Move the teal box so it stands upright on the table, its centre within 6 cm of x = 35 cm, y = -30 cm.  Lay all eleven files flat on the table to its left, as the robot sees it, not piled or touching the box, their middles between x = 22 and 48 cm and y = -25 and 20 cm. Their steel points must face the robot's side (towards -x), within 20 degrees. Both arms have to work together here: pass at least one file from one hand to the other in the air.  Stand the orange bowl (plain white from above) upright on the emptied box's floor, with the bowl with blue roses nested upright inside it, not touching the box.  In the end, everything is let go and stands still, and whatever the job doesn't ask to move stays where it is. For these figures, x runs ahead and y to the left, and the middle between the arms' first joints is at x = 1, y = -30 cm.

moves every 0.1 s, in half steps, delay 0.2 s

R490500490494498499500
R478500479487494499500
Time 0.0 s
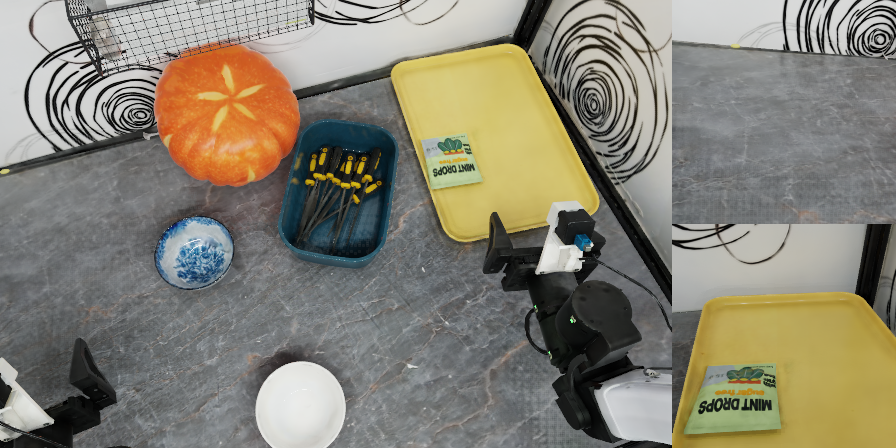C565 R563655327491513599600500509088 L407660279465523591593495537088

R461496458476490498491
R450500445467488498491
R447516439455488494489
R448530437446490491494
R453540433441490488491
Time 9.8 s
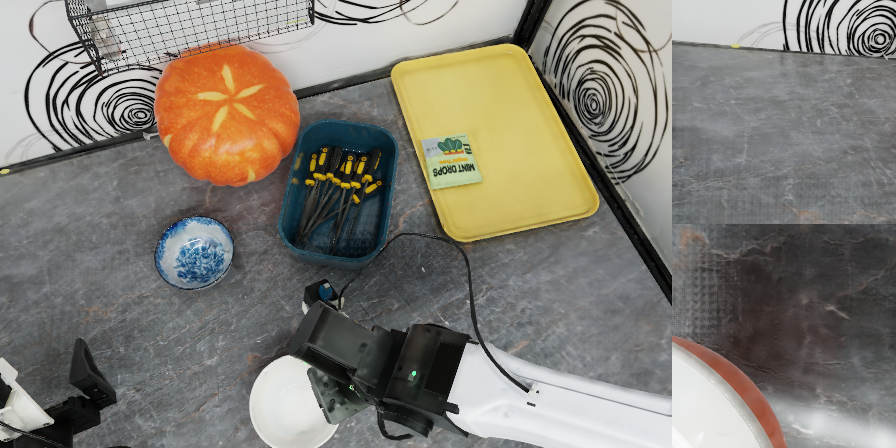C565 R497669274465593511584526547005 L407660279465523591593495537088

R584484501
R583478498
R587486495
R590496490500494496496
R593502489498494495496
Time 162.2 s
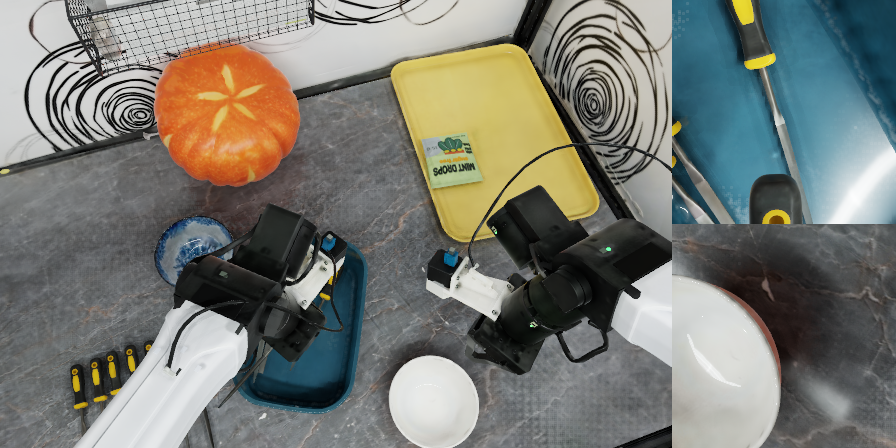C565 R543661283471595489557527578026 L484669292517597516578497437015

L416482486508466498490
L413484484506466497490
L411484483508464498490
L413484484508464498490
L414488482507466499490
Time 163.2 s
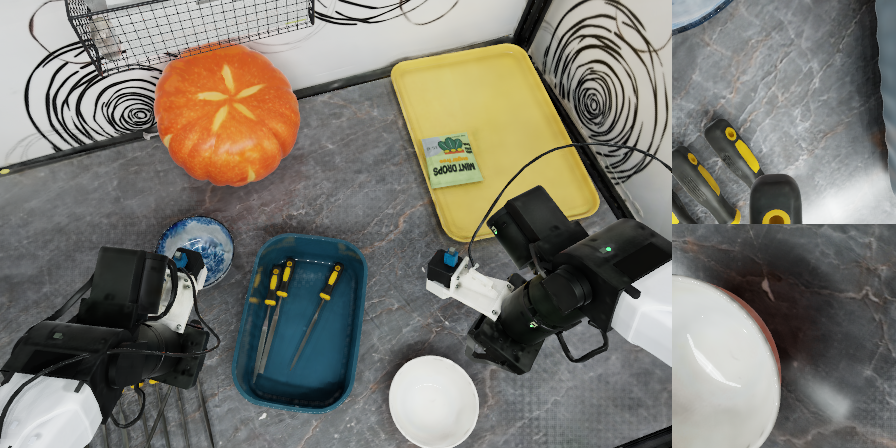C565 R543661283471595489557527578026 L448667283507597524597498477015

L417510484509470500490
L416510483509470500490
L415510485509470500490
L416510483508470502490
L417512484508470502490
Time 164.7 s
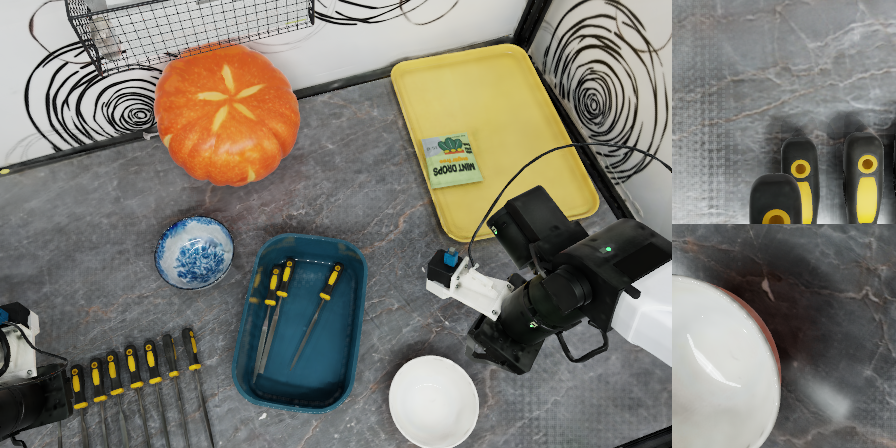C565 R543661283471595489557527578026 L404679270493596528596499528015

L488524500
L492526498
L493528496
L493526496
L490526497
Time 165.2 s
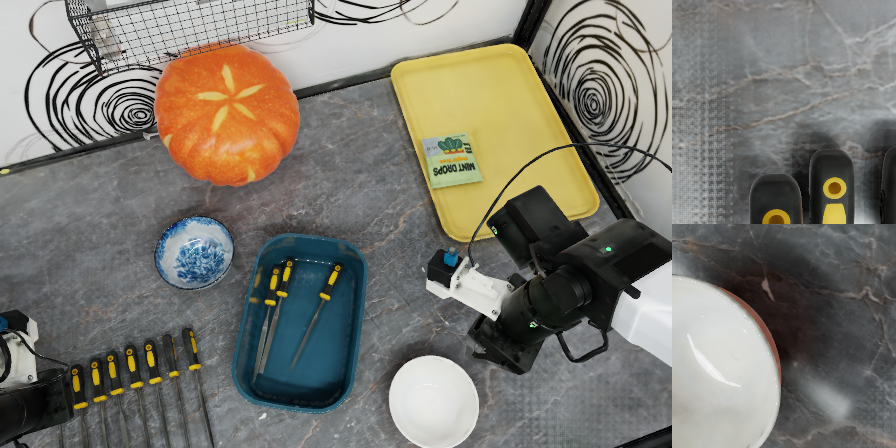C565 R543661283471595489557527578026 L403684270492596528595499530015

L491522495
L493518496
L494512494
L496510495
L496510495
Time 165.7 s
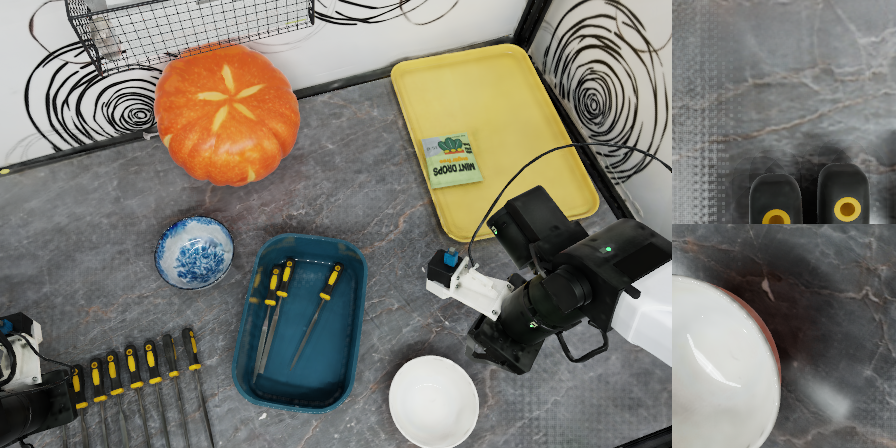C565 R543661283471595489557527578026 L402687270492596528595499530015

L495510493
L495510493
L497508494
L497504496
hold
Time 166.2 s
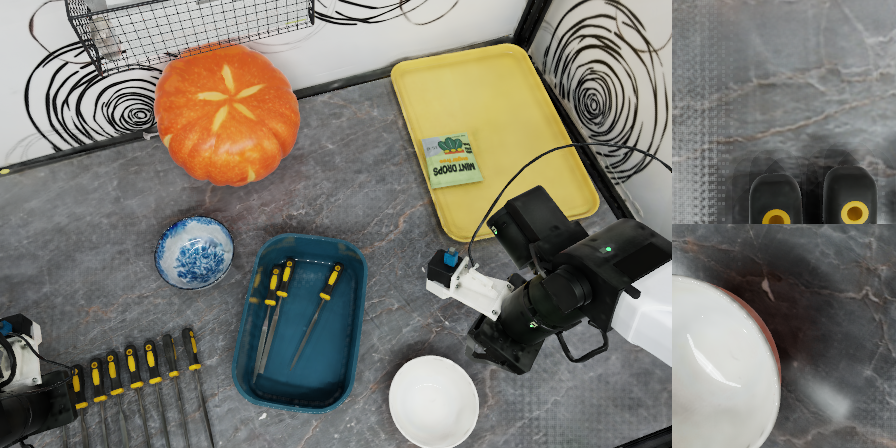C565 R543661283471595489557527578026 L402688270492596528595499531015

hold
hold
L501500498500500500514
L500498500500500500509
L504468500500500500506
L508436502
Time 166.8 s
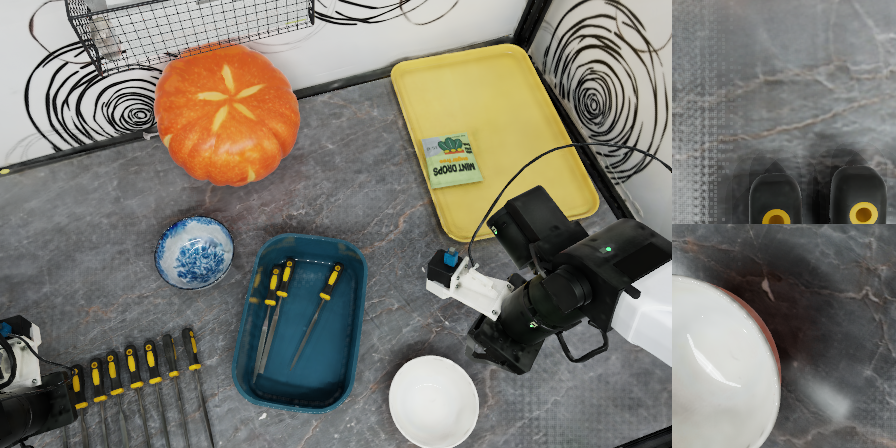C565 R543661283471595489557527578026 L402688269491596528595499532020

L531422510500506500500
L551414524504514502500
L575432525502518501500
L588452519498518499500
L586458518498516499500
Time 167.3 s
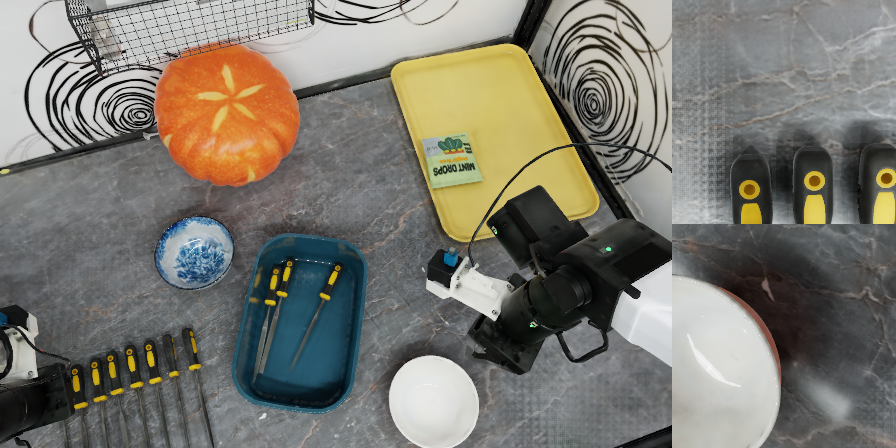C565 R543661283471595489557527578026 L406680271492596528596500529023

L582456520500516500500
L580450526504514500500
L580448526504514500500
L580448526504514500500
L580448526504514500500
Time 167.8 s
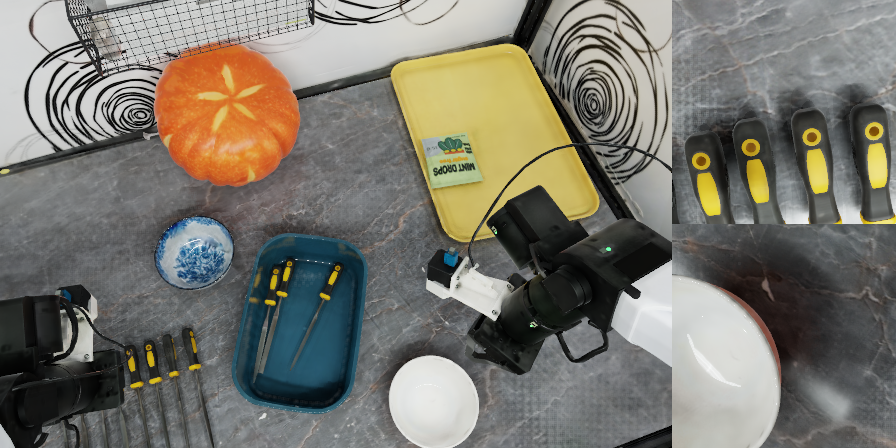C565 R543661283471595489557527578026 L423676275496596527599499516023

L580450524504514502500
L580456521502514501500
L580460521500514500500
L580466521497514501500
L582476518497516501500
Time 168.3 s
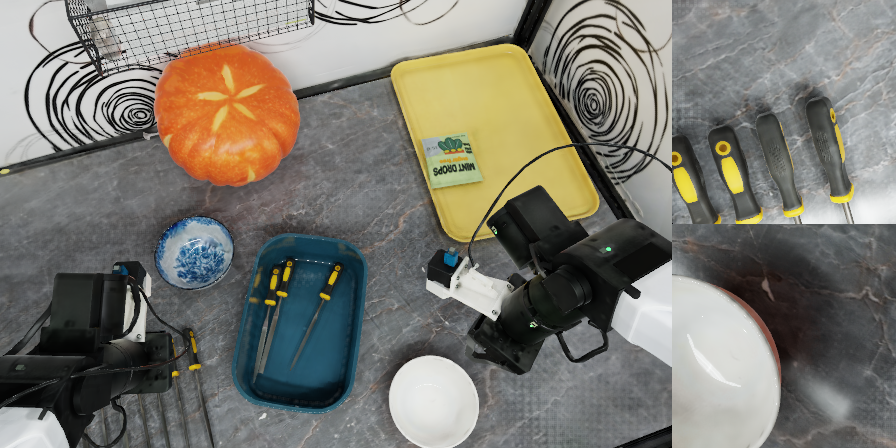C565 R543661283471595489557527578026 L440668281500595530600499504023

L583480516496518503500
L584486514496520503500
L584488517497520501500
L584492517497522501500
L584494517497522501500
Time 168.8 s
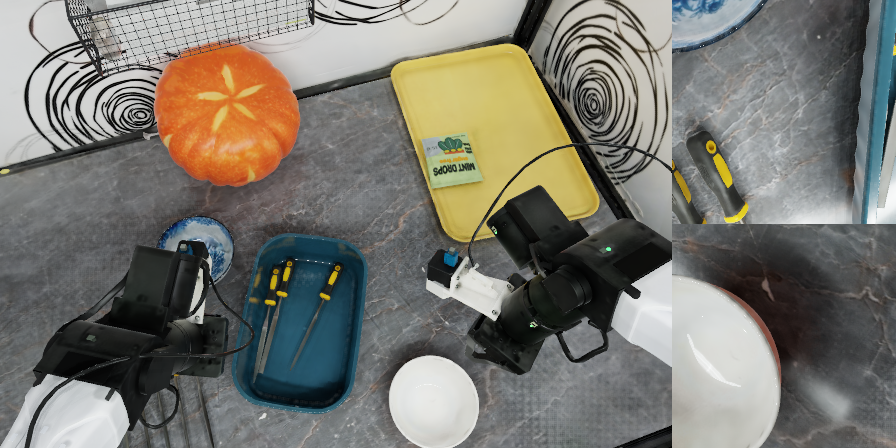C565 R543661283471595489557527578026 L455665286503595530600499492023

L586494518499522502500
L589492517499524502500
L587492516499524502500
L585492515499524502500
L557492509499518502500
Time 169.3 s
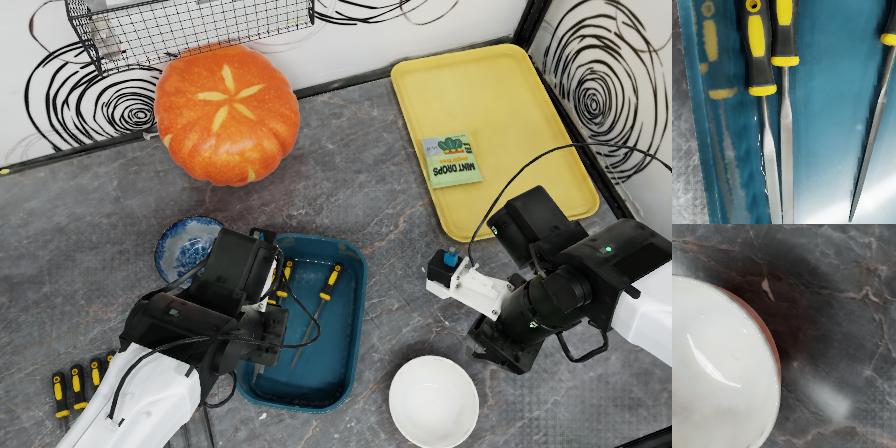C565 R543661283471595489557527578026 L474665291508596528597499477023

L551498507497518501500
L546502507497520501500
L551502512497520501500
L541502504497518501500
L531506501497516501500
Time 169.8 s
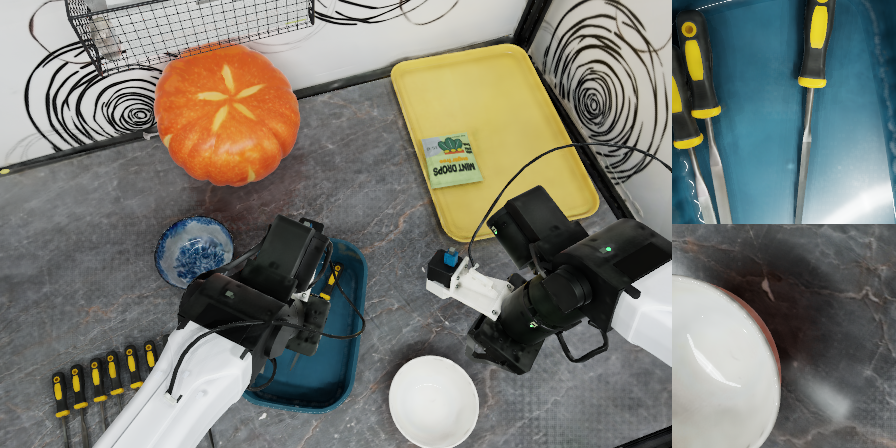C565 R543661283471595489557527578026 L484666294510596528595500468023

L518510501498512499500
L513514505498508499500
L513514509500508500500
L512514511501506498500
L511512513501506498500
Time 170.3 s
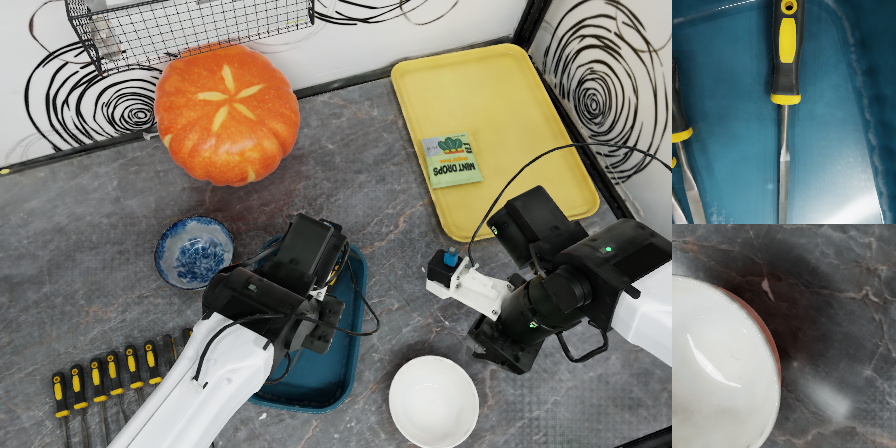C565 R543661283471595489557527578026 L488669295510596526593501463023

L513508514502506496500
L511506513502506496500
L510502510502506496500
L509496509502506496500
L509496505501506498500
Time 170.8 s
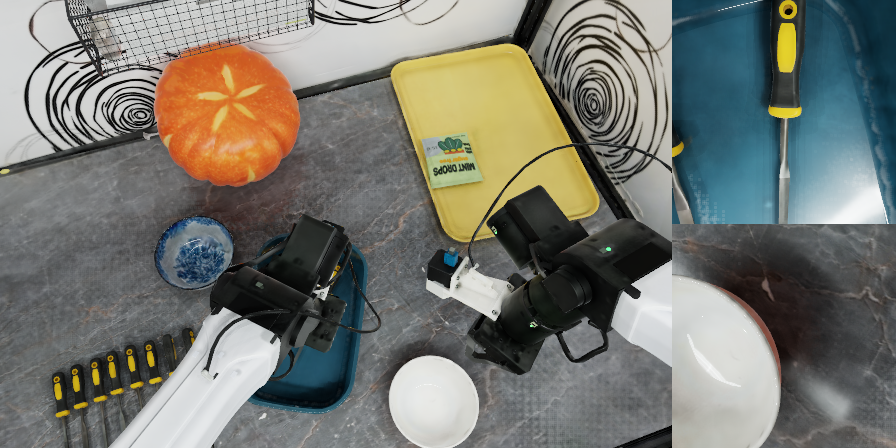C565 R543661283471595489557527578026 L488672296510596526593501463023

L509496505501506498500
L509496505501506498500
L509496505
L507494504
L504496502
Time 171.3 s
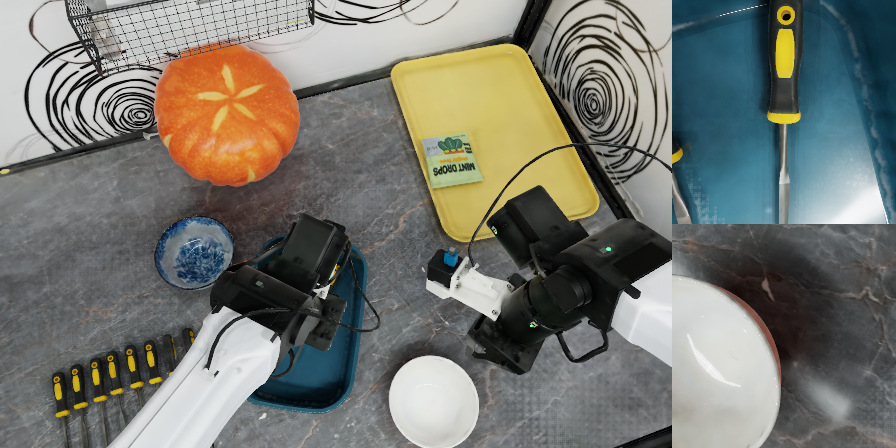C565 R543661283471595489557527578026 L489672297510596526592501462023

hold
hold
hold
L502524505500500500490
L503546511500500500490
L505568516500500500494
